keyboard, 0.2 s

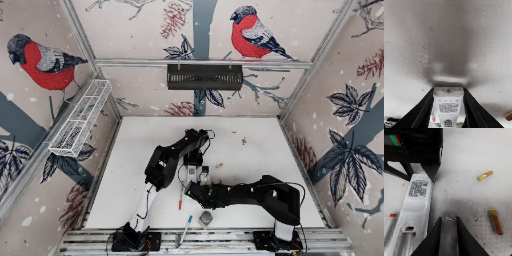R 77 861 350, 0 72 70, 100 -1 0, 24. L 14 868 448, -6 99 -13, 100 6 0, 49. Camera 884, 1 76 64, 100 -2 0

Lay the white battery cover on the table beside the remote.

R> f3 x11 L> x43
